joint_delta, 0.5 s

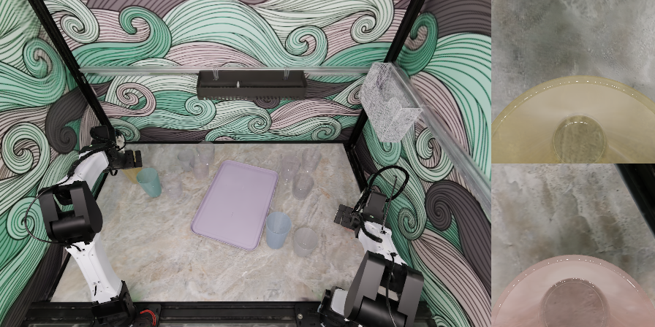R joints -25 75 37 -18 0 0, 290 -442 73, 52 -24 -82, -42 -91 0, 97. L joints 14 117 97 -36 0 0, 512 421 125, 55 13 -83, 22 -98 0, 96. Camera -129 -58 877, 65 0 -76, 0 -100 -1

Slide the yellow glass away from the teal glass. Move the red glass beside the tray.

R501544506546501500500 L497531536510500496500
